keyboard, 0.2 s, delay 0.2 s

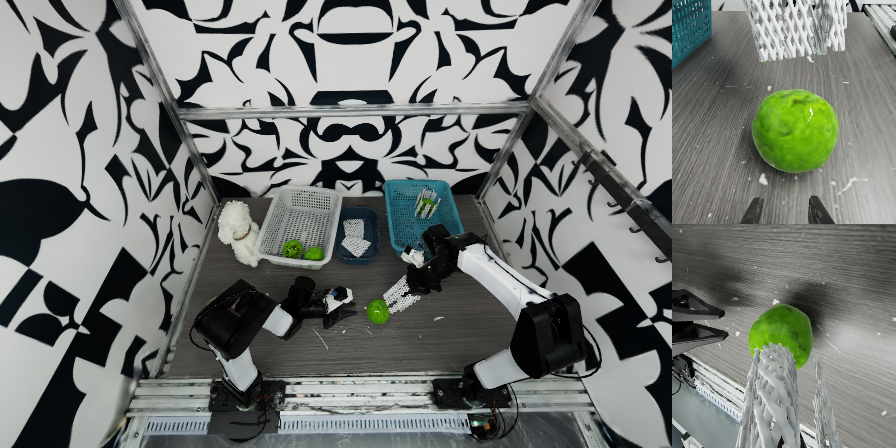R 198 770 366, -53 84 -11, 84 54 9, 0. L 47 847 349, 93 33 14, 14 0 -99, 22. Camera 907, 0 78 63, 100 0 0

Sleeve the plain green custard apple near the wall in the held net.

R> f1 L> r1 x1
